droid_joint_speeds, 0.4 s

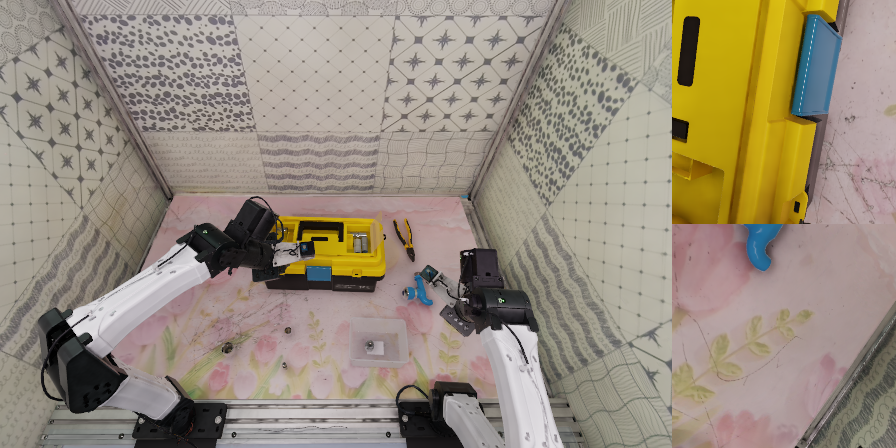R joints -2 50 58 -72 11 -50, 186 -344 196, 42 -20 -89, 60 -68 44, 54. L joints -40 84 81 -53 -1 49, 295 69 225, 43 -36 -83, -90 -12 -42, 16. Camera -140 -52 873, 65 -1 -76, 0 -100 0

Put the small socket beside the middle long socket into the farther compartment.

[0.00, 0.00, 0.00, 0.00, 0.00, 0.00, 0.42, 0.07, 0.63, 0.86, -0.42, -0.36, 0.15, 1.00]
